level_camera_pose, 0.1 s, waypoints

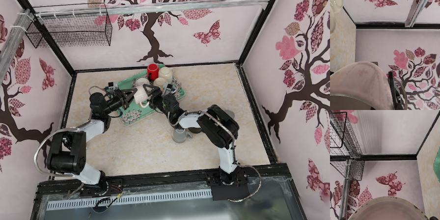R -111 760 544, -70 1 71, -1 100 -2, 72. L -162 726 515, 79 2 61, 2 -100 1, 11. Camera 956, -2 87 49, 100 2 0
R472690386430501571499600498072 L460681379579502561502400501011

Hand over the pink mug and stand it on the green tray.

R472692386429503570502600498038 L459681379579502561502400501000
